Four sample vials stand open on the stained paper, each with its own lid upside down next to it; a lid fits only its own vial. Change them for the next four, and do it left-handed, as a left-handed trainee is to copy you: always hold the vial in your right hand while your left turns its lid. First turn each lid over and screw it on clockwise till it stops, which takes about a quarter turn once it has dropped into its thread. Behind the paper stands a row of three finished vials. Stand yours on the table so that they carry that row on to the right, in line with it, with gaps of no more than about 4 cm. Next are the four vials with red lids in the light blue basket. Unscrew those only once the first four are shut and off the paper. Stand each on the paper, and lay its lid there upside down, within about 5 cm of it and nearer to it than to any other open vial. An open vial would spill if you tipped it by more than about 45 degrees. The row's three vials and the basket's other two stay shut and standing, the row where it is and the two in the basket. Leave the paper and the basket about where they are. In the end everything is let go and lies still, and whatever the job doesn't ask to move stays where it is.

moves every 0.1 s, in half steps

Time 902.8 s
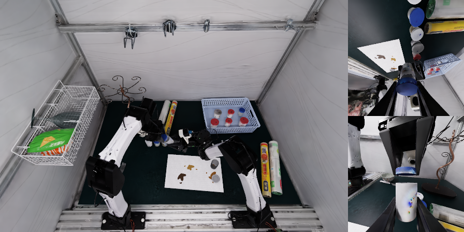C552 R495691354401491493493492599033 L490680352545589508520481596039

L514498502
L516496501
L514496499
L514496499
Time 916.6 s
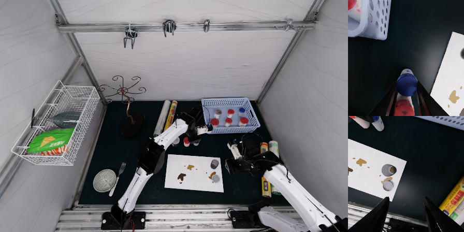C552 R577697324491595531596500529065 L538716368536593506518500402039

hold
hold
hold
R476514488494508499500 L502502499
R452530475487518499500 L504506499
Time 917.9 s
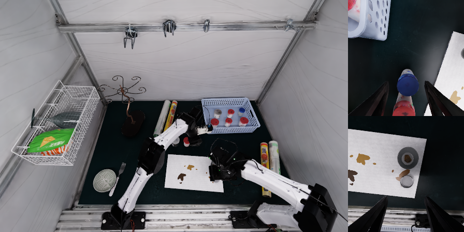C552 R560709314497599514600502504072 L538715369536593507517500402072

R505502504504504495500 L500450497502500496500
R504502502 L500426497507500493500
R504502502 L488414484511500487500
L480392472516500484500
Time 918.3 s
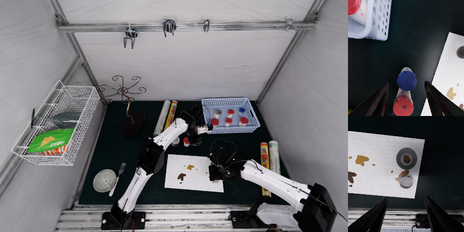C552 R560709314499599515600501503072 L537712367535593506517500402072

L462374461522498476500
L453364462529496469500
L428386465530490459500
L410408474528486450500
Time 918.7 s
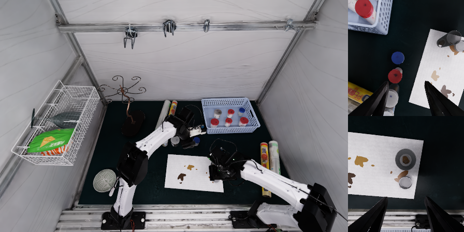C552 R561709314500599516600500502072 L525699357543589514520506402072

L388430482530480442500
L381436489529478435500
L381434489533478429500
L386426488536478427500
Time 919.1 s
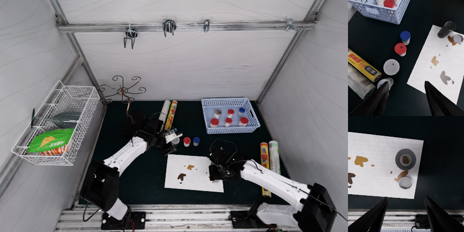C552 R561709314500599516600500502072 L499697352559575530538506408072

L385426484536480427500
L386426478537484429500
L386430476534486431500
L389434469534490434500
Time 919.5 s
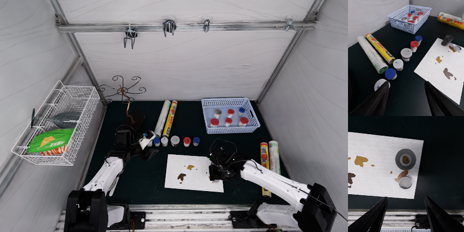C552 R561709314500599516600500502072 L475694349570550551557502418072

L422438470530498446500
L453442472528504460500
L492448479523512474500
L507458483518512484500
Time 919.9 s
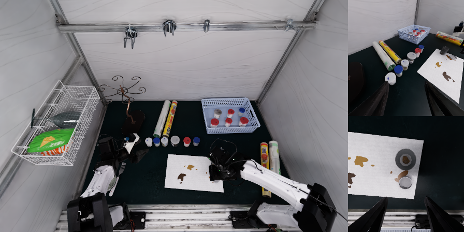C552 R561709314500599516600500502072 L464689347575532558561499421072

L511468487513510491500
L509476489510508493500
L506480488506506495500
L506482488506504495500
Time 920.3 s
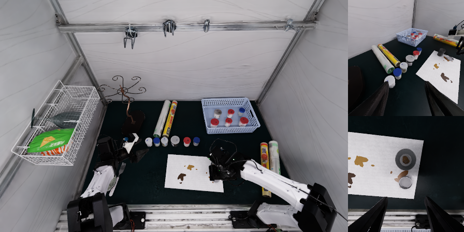C552 R561709314500599516600500502072 L465687346578528557559499419072

L506486491505502496500
L503492493
hold
hold
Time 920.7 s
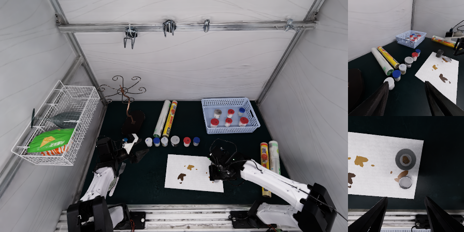C552 R561709314500599516600500502072 L466686345579526556558500419072

hold
hold
R500514500
R498530501
R498552501
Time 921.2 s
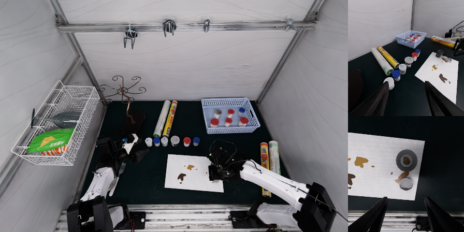C552 R560711315499599516600500502072 L466686345579526556558500419072

R498568501
R497566502
R495558506
R491544509504500505500
